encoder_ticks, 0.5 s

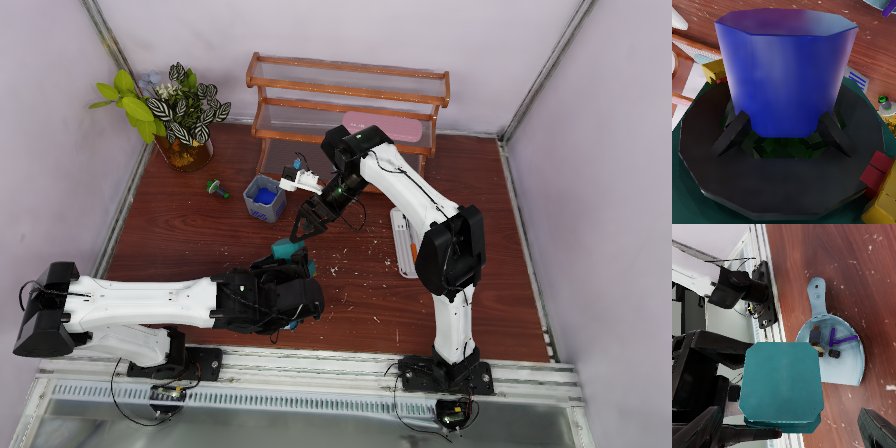R joints 37 116 111 -84 -52 -27, 239 30 217, -45 65 -61, 69 -18 -70, 85. L joints -78 75 55 -43 -56 101, 190 57 193, 86 -8 -50, -8 95 -29, 58. Camera -135 -40 883, 51 0 -86, 4 -100 2
2471,3363,3310,1088,1454,1742,85,1161,2902,2671,1558,1407,3194,58

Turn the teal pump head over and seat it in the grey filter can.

2476,3354,3297,1116,1450,1759,85,1160,2901,2670,1553,1402,3189,18
